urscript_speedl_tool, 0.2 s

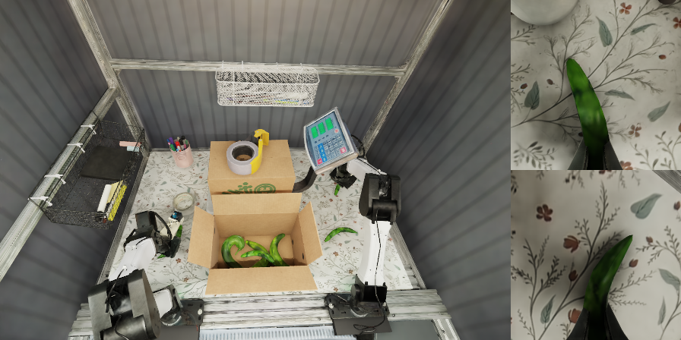R 443 878 650, 30 92 27, 66 1 -76, 13. L -281 860 335, 13 92 38, 94 1 -34, 13. Camera 897, 2 77 63, 100 -3 0

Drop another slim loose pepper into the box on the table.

speedl(in_tool([0.058, 0.038, -0.125, 0.19, -0.02, 0.01]), a=5) # right
rq_move(255) # right
speedl(in_tool([0.046, 0.006, -0.133, 0.01, 0.02, 0.01]), a=5) # left
rq_move(255) # left
